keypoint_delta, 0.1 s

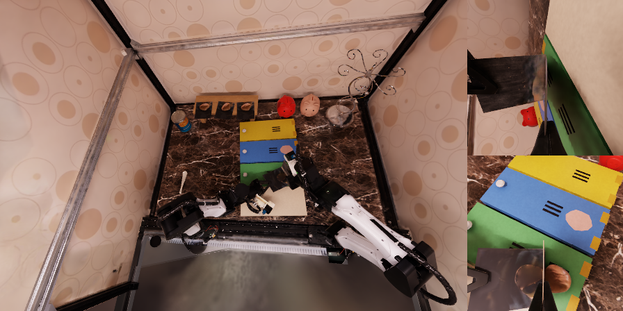R 136 809 251, -31 75 59, 89 1 45, 2. L 44 870 212, 83 34 45, -30 94 -15, 2. Camera 962, -13 92 38, 99 14 0

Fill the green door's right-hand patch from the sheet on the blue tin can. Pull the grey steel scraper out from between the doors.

R509509499502503496494503493 L499501499499497502497506501
